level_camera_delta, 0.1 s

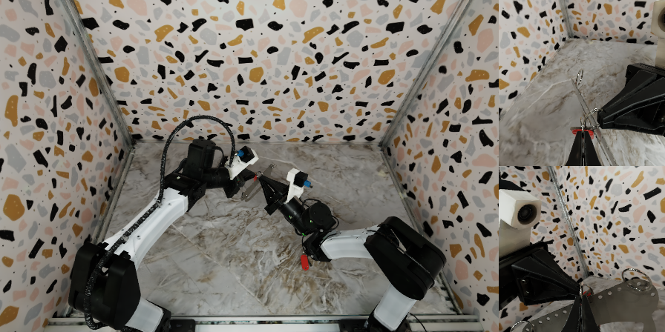R 56 620 465, -69 -29 67, 58 33 74, 2. L 21 616 479, 81 42 41, 40 12 -91, 2. Camera 875, 2 77 64, 100 -2 0

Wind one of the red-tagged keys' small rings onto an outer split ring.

R501499502500501500498 L498498496499501500498
